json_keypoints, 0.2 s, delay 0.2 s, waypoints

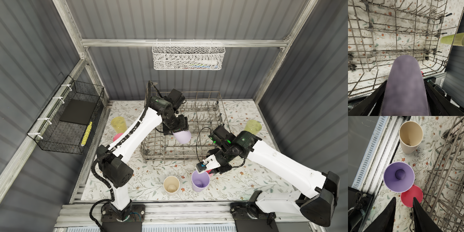R 144 -94 183, -8 38 -92, 92 38 8, 33. L 304 35 253, 15 -35 -92, 2 -93 36, 70. Camera -118 68 884, 63 -1 -77, -2 -100 0
{"right": {"points": [153.2, -139.6, 293.8, 119.4, -104.3, 181.0, 168.5, -83.9, 185.3]}, "left": {"points": [285.5, 77.7, 363.3, 304.9, -6.7, 268.9, 302.7, 77.2, 236.3]}}

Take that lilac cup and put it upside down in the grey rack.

{"right": {"points": [156.4, -138.0, 255.2, 122.5, -138.7, 136.9, 170.0, -112.6, 135.6]}, "left": {"points": [279.4, 65.3, 335.4, 283.7, 37.5, 216.2, 283.7, 86.3, 214.8]}}
